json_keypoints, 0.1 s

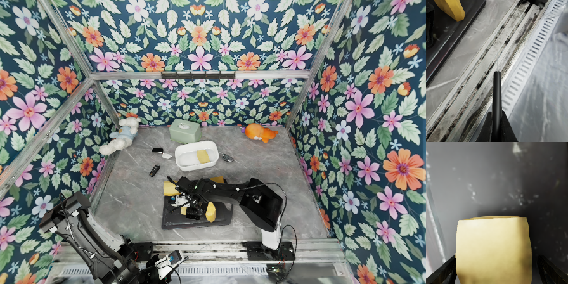R 174 39 34, 2 25 -97, 100 -6 1, 88. L -58 85 92, 32 -57 -76, -87 -50 1, 9. Camera -112 -63 889, 63 0 -78, -1 -100 -1
{"right": {"points": [170.8, 9.6, 149.9, 119.8, 42.5, 33.1, 227.6, 36.0, 34.1]}, "left": {"points": [-97.0, 153.4, 182.6, -71.0, 77.7, 92.0, -45.7, 92.3, 91.8]}}

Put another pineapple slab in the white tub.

{"right": {"points": [172.4, 12.1, 151.2, 119.7, 47.6, 36.0, 227.8, 42.9, 35.8]}, "left": {"points": [-97.0, 153.4, 182.5, -67.2, 79.9, 91.9, -49.5, 90.1, 91.7]}}
